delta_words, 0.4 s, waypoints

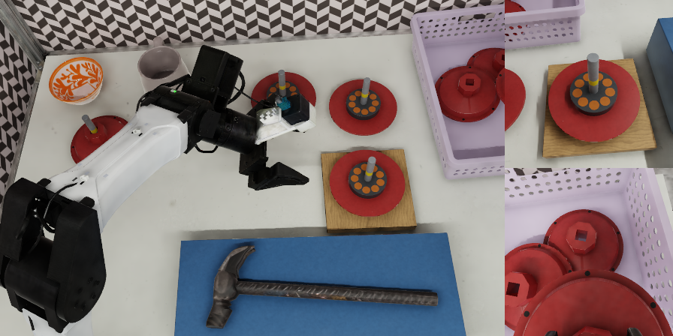R 406 700 526, 6 74 67, 100 0 -8, 38. L 8 700 393, 82 58 -4, -5 0 -100, 90. Camera 847, -8 88 47, 100 10 0

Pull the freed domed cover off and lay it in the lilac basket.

R right 8 down 41 away 11 tipaway 3 cw 1 close 38 L right 45 down 45 away 1 tipnear 1 open 1
